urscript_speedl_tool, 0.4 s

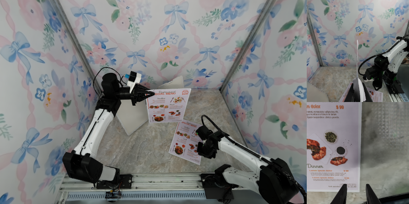R 297 840 256, -2 100 -1, 93 2 -36, 28. L -16 430 409, 100 0 0, 0 -1 -100, 8. Camera 885, -1 77 64, 100 2 0

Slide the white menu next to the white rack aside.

speedl(in_tool([-0.001, 0.000, -0.001, 0.00, 0.00, 0.00]), a=5) # right
rq_move(179) # right
speedl(in_tool([0.001, 0.000, 0.000, 0.00, 0.00, 0.00]), a=5) # left
rq_move(255) # left
